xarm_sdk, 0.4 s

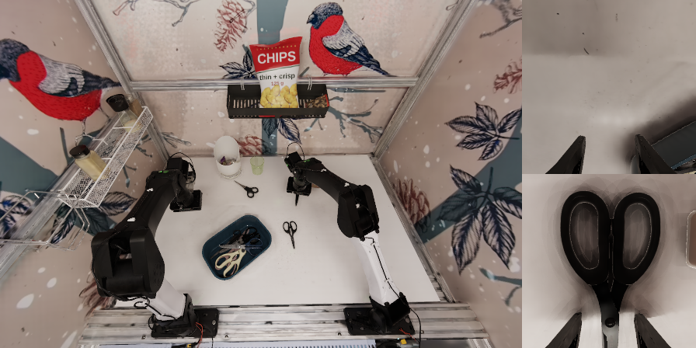R 491 -110 14, 24 -6 -97, -23 -97 1, 45. L 351 324 123, 22 0 -98, 7 -100 2, 43. Camera -51 62 796, 64 0 -77, -1 -100 -1
right.set_servo_cartesian([491.4, -109.5, 14.2, 179.7, -14.3, -13.1])
right.set_gripper_position(442)
left.set_servo_cartesian([350.5, 323.8, 123.3, 179.0, -12.5, 4.4])
left.set_gripper_position(428)

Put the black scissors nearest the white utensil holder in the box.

right.set_servo_cartesian([491.3, -110.2, 13.7, 179.4, -14.0, -13.0])
right.set_gripper_position(407)
left.set_servo_cartesian([350.5, 323.7, 123.2, 179.1, -12.4, 4.4])
left.set_gripper_position(432)
